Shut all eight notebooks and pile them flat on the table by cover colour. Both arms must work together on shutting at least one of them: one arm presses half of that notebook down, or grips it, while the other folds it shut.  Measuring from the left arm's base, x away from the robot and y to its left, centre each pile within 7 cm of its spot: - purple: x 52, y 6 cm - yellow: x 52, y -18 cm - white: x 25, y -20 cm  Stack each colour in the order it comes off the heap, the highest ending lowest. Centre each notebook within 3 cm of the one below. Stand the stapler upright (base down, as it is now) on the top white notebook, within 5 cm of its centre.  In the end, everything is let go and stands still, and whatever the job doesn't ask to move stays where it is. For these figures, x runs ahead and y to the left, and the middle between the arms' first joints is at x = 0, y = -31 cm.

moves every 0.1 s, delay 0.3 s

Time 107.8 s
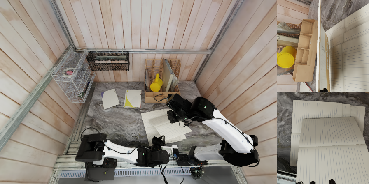C551 R550649327490591540596498529017 L541680309552535578515586452001

L458498503503483501499
L462495503503484502499
R476507514495492509500 L465494503504485502499
R452514529490484518500 L466495503504486503499
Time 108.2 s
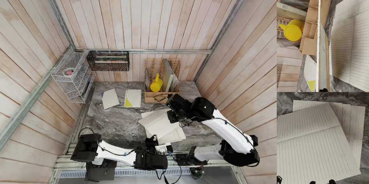C551 R550649327490591540596498529017 L528680309534535587524586456001

R437522541485479523494 L465498503504486505499
R428529545482476525494 L465501503503487507499
R433533544480478524495 L465501503504487507499
R441531543479482522500 L464498504504487507499
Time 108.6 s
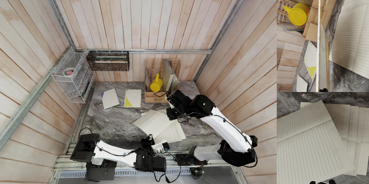C551 R546651333480592535594509532015 L521677309525536590534584458001

R447528544479485521500 L465496503505486507499
R450529545478488520500 L466493504506486506499
R451532543479489519500 L465497503506485506499
R451535539478491517500 L461500503505483505499
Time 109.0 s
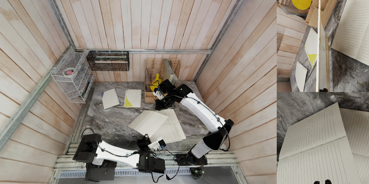C551 R530664349461591510586533539008 L514677310514538592542582460001

R449540533481492517492 L465511501503483503499
R448545530483493516492 L470520498500482502499
R447553516483494515500 L491540495498489499499
R444557507484494515500 L508556492496495498499
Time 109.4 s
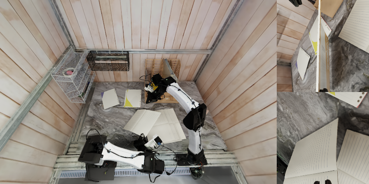C551 R515675368446584491576553537004 L507677310501536593552579468001

R449567496485494509500 L505559493498500506499
R450572492487493505500 L495556495501502516499
R462551491491494504500 L488536497502503518499
R478530491493497503500 L487519499502502516499
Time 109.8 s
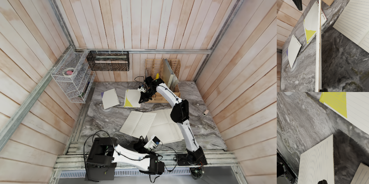C551 R502692377437575478568566532000 L508688309495540591562573471001

R492510491494499502500 L487506500502502513499
R494500494495500503500 L487503501503501513499
R496499494496499502500 L486502501503501514499
R496500494496500502500 L485502501503501514499
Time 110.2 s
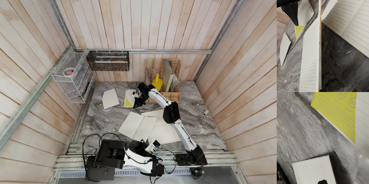C551 R491708376437572470565569531000 L509699308495541591560574470001

R497501495496500501500 L485501501503501514499
R500506495496500500500 L487500502503501512499
R500504497 L490498502502501509499
R501505497 L494496502502500506499
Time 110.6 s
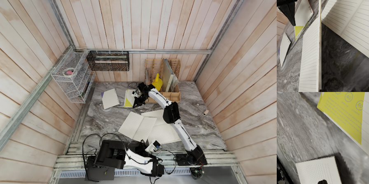C551 R490707376435570470563571530000 L508700307494541591558576470001

R501505498 L497496501501500504499
R502505498 L499497501
R501503500 L501498500
R501503500 L502499500
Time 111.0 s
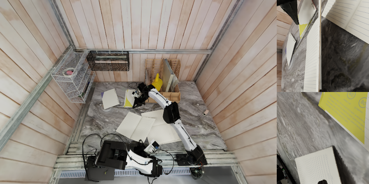C551 R490707375435569468563572529000 L505700308491539592551581471001

L503499500
L503499500
L503499500
L502499500
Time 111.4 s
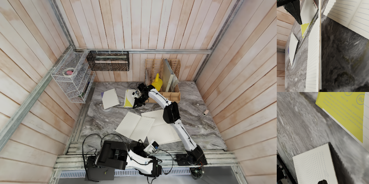C551 R490707375435569468563572528000 L505700308490538592549582471001

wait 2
R491508490
R482514479
R474516470
R463501471506500503500
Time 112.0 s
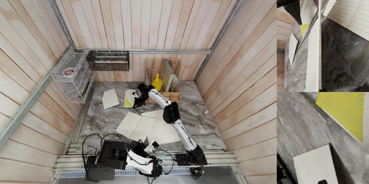C551 R490708374435569468563572528000 L505700308491538592550582471001

R464491482510500505500 L502498501
R471498488508501504500 L502498501
R484502499507502503500 L501498501
R494506505506502501500
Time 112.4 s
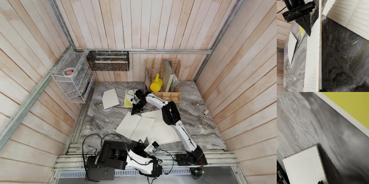C551 R485718363438569462565572524000 L505700308490539591550581470001

R499510506505502499500
R503514506505502498500
R504514505505501497500
R505513505504501496500
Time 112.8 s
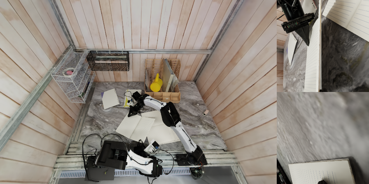C551 R480718361434566464561575526000 L505700308491539592551581471001

R505513504504502495500
R505513504504502495500
R505513504504502495500
R506513504504502494500
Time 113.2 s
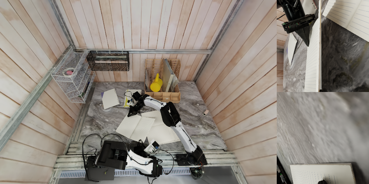C551 R479718361433565464559576526000 L505700308491539592551581471001

R506513504504502494500
R506513504504502494500
R506512504504502494500 L501498501493502490499
R506512504504502494500 L503496501486503480499
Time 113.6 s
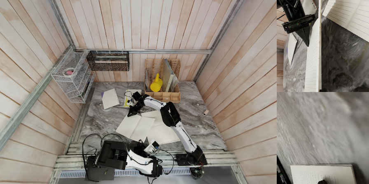C551 R479718361432564464559577526000 L505700308491539592551581471001

R506512504504502494500 L502491502480505471499
R507512504503502494500 L505488502477506468499
R507512503503502494500 L503490501477508469499
R507513503503502494500 L503491500477509470499
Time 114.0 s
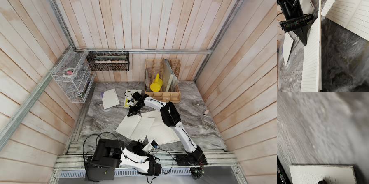C551 R479718361432564465558577527000 L503698308495545589557575466001

R507513503503502494500 L502493498477510470499
R508513503503502493500 L503494496475511469499
R508513503503502493500 L502497495475513469499
R508513502503502492500 L502498493475514468499
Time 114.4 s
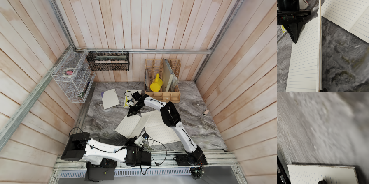C551 R479718361431564465558577527000 L497692312511560579574548453001

R508513502503502492500 L503501491477514469499
R509513503502502492500 L505502490478514471499
R509513503502502493500 L508503489480514473499
R508513503503502493500 L510502488482514475499
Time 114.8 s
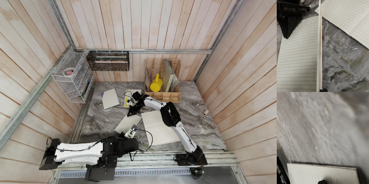C551 R478718362431564465557577527000 L489689316530567568583517447001

R508513503503502493500 L512501488484514475499
R508513502503502493500 L512499488486514476499
R509513503502502492500 L513499488487514476499
R509513502502502492500 L513498488489514476499
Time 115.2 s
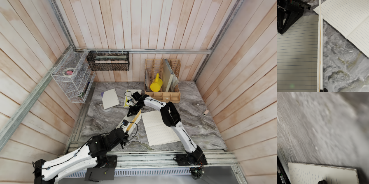C551 R478718361431564465557577528000 L483689318545566560584491447001

R508505503502502492500 L514497489490514476499
R507497503502502493500 L513494490492514476499
R523495511502502493500 L513493492494514476499
R538492518502502494500 L512492494496515476499
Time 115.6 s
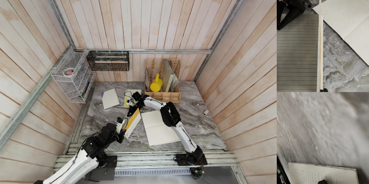C551 R478718361431564465557577528000 L479690320555564555582474449001

R550487524502501495500 L511491496498515475499
R560482529502501495500 L510488499501516475499
R566460519504502488514 L508488503503515474499
R566436506506501482513 L505486507506514473499
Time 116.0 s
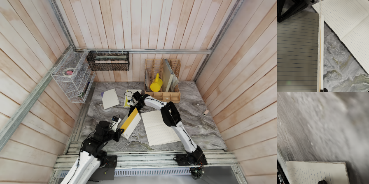C551 R482718363433566465560575528000 L476692322563560549577457453001

R558409502512502481523 L498496512500505473514
R552395503517502481513 L492505516493496474507
R548398504524506484512 L491508514483484477533
R548408503528509485505 L492508513476475481527
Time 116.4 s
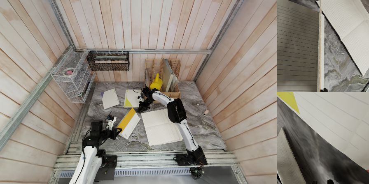C551 R504714371442576469573565523016 L471696324571555545571440462003

R554425482527513483500 L497499514481477483528
R557435468526515482500 L499495518486480485512
R564443449524516479494 L500497519489484486512
R563443440524516478494 L500500520491487486506
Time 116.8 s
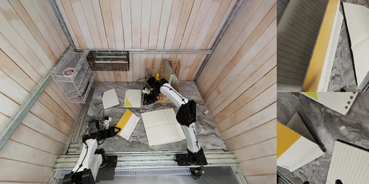C551 R517686372456589491583545533030 L465704327568557546565424497039

R566444435524517476492 L500506514490492487506
R573445432523519475495 L502508509492497488500
R550446432521509486494 L498500504498504490500
R526447432519498496500 L492491503505510491500
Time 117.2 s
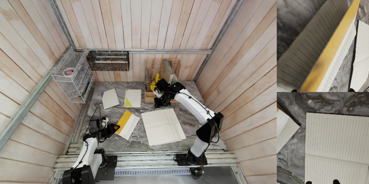C551 R537669353478596515594517529024 L462708330562563547558423526054

R511464455513496501500 L476483518509504493500
R509480479507500501500 L467482528509498493500
R509491499504505501500 L479482525510498493500
R505493503503504501500 L495482518512501493500
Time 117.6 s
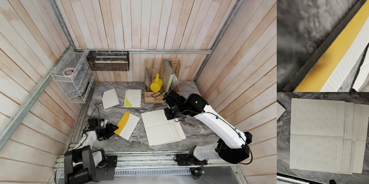C551 R548653330489593536595499531017 L458713330563567539554426540056

R503492502503503502500 L507484509511504492500
R502493502502502502500 L510485507510504491500
R502493501502501503500 L510485509511503491500
R501493501502501503500 L510485510511503491500
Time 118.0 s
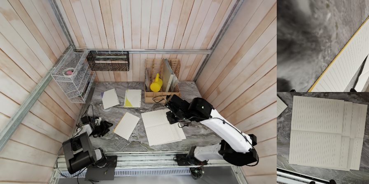C551 R549651327491592538595497531017 L448713335560568542553427543057

R500494500 L509486510510502492500
R500494500 L508488508508502493500
R500496500 L507490505506501494500
R500498500 L505493502504501495500
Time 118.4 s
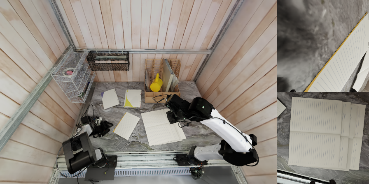C551 R550651327491592539596497529017 L449712335562566542552425541057

L504495500502501496500
L503498499
L502500499
L501501498
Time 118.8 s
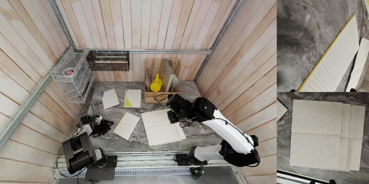C551 R550649327489591540596498529017 L450709337565561545549420535057

L501502498
L500502498
L500502498
L500502499
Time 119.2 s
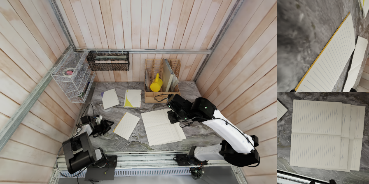C551 R550649327489591541596498529017 L451709337567559546548419534057

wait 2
R484513512499480498500 L503488489504514510500
R468526525499460496500 L507476479509528520500
R461539534498448493500 L508469485514533530500
R455545536498441492500 L509469493518532536500
R460547534496445491500 L521477498518527536500
R467547531495450491500 L529482503519521535500
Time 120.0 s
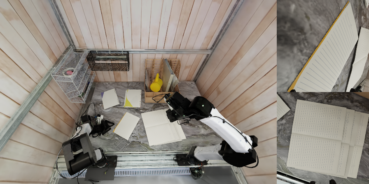C551 R548653332486591538590496544017 L452705335567563539559423523057

R473548528493454491500 L536486503520520533500
R478549526491456490500 L536487506521518531500
R479546526490458490500 L537484507523519530500
R479544525490458491500 L538478509526520529500
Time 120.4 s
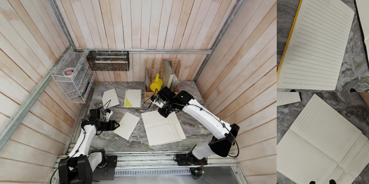C551 R539669344483596524559490580017 L464698331557576530582446481057

R482543522488459491500 L544472512529522528500
R486544518485459490500 L549471513530522527500
R487544518484461489500 L554475511533522526500
R488545516483463489500 L556478508536522525500
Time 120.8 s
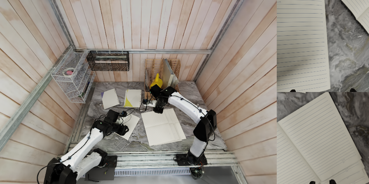C551 R534685356490599510524493597017 L481696326544586526579476444057

R485545519487469491500 L556484502539521523500
R484546523491475494500 L557488498541520521500
R493544514492486495500 L555493492541521521500
R502542504492496496500 L554496487540522521500
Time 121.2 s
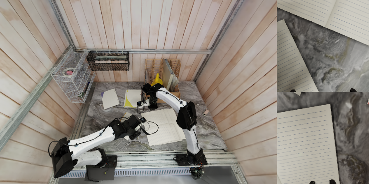C551 R527698368497600499489500599017 L500694320531589534555513417057

R508529493492500496500 L556498484539523521500
R506518492494500498500 L557499480537524520500
R503513491494500498500 L558504478532522515500
R502511490494499498500 L558508476528520511500
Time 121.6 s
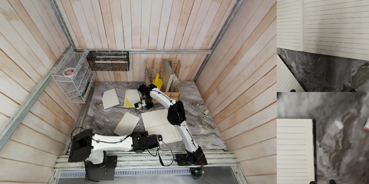C551 R523710376501600496476504597017 L517699310521582552516550415057

R503509489494499498500 L548514483519513503500
R503509489494499498500 L540519488511508497500
R502509490494499498500 L521517501507502496500
R503509490494499498500 L509515509505498498500
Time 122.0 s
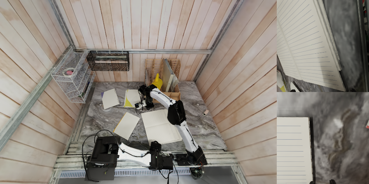C551 R524712376501600496477504597017 L533708299521572566479569431057

R502507491495500498500 L504506510505497498500
R501502494497500500500 L501504508503497499500
R500498496 L501503505503498499500
R500498498 L501502504502498499500
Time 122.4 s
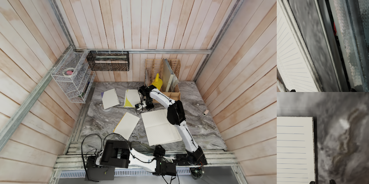C551 R524714375503600493476507597017 L539715297524570568474572435057

R499497499 L501502504502498499500
R499496501 L501502504502498499500
R499496501 L501502503
R500496501 L500501502
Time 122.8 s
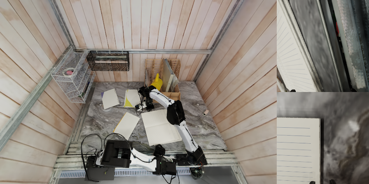C551 R525715374503600491476510597017 L539716298524569568475572436057

R500496501
R500496501
R499496501
R499496501
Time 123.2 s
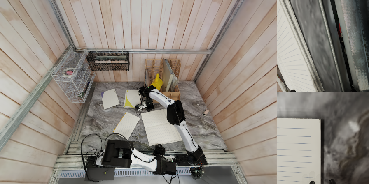C551 R525715374503599491476510597017 L539716299523568570475573437057

R499496501
R500496501
R500496501
R499496502
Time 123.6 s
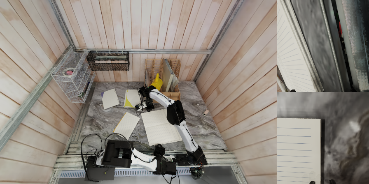C551 R525715373503599490476510597017 L539716299523568570476573436057

R499497502
R499498502
R499498502
R499498502
R499498502
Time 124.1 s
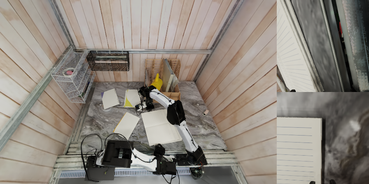C551 R525715373503600491476510597017 L539716299523568570476573436057

R499498502
R499498501
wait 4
R510508503
R521517505
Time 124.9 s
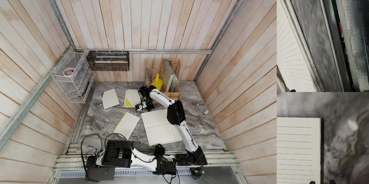C551 R525714374503600491476509597017 L539716299523568570476573436057

R519523504
R512524505
R501519505
R498515502
R498513496
